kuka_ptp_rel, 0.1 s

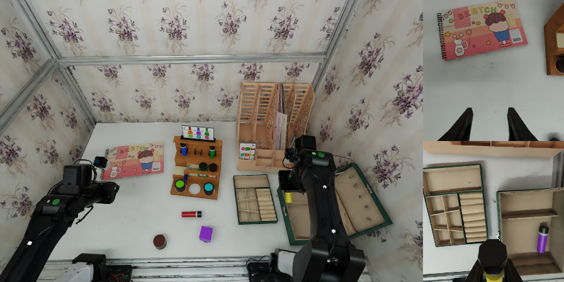R joints -12 74 71 -75 1 -9, 237 -353 182, 21 -5 -98, -4 -100 4, 21. L joints -4 52 47 -47 1 1, 252 281 177, 63 -6 -77, -9 -100 1, 39. Camera -127 -76 873, 65 -1 -76, -2 -100 0

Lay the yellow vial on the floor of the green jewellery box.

R: PTP_REL {A1 -4.52, A2 3.04, A3 -0.46, A4 1.24, A5 1.27, A6 -3.36}
R: GRIP(0.3)
L: GRIP(39.3)
